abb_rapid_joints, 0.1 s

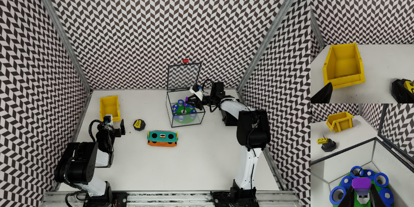R joints 3 121 89 -13 -57 -40, 502 -131 152, 33 85 -41, 93 -37 0, 21. L joints 0 90 13 69 2 0, 373 303 129, 99 -1 -16, -1 -100 1, 94. Camera -117 62 886, 63 1 -77, 0 -100 -1
T_ROB_R: MoveAbsJ [3.3,121.1,88.9,-12.8,-56.6,-40.4], vmax, fine, tool0;
T_ROB_R: g_MoveTo 21.3;
T_ROB_L: MoveAbsJ [0.2,90.1,12.7,69.4,1.6,-0.2], vmax, fine, tool0;
T_ROB_L: g_MoveTo 94.2;

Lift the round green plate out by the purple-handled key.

T_ROB_R: MoveAbsJ [3.4,121.8,88.7,-11.5,-56.4,-39.9], vmax, fine, tool0;
T_ROB_R: g_MoveTo 4.6;
